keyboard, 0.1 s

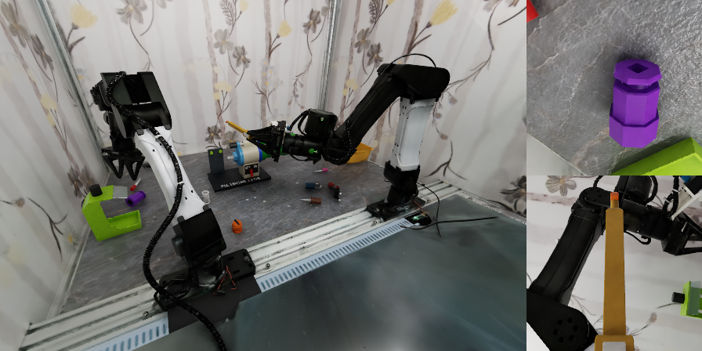R -32 191 581, -98 -15 14, -13 98 13, 16. L -438 328 597, -10 98 -18, 97 6 -22, 51. Camera 430, 0 48 88, 100 0 0

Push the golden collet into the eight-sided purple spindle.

R> x16 L> f1
